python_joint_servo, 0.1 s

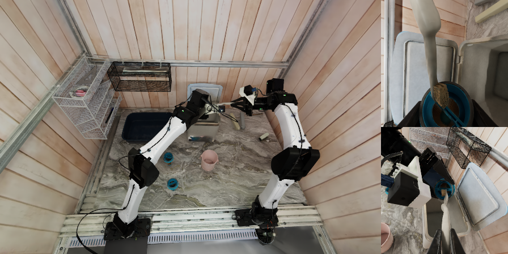R joints -8 107 116 -61 -65 -66, 438 -220 350, 39 86 -33, 91 -31 26, 9. L joints -42 128 135 -36 -11 66, 487 -93 300, 77 -43 -48, -54 -4 -84, 56. Camera -92 52 865, 61 -8 -79, -9 -100 3
right.servo_j([-0.146, 1.865, 2.018, -1.059, -1.137, -1.155])
right.gripper.move(0.009)
left.servo_j([-0.739, 2.231, 2.363, -0.636, -0.189, 1.148])
left.gripper.move(0.056)

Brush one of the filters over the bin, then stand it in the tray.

right.servo_j([-0.146, 1.865, 2.032, -1.071, -1.148, -1.161])
right.gripper.move(0.000)
left.gripper.move(0.016)
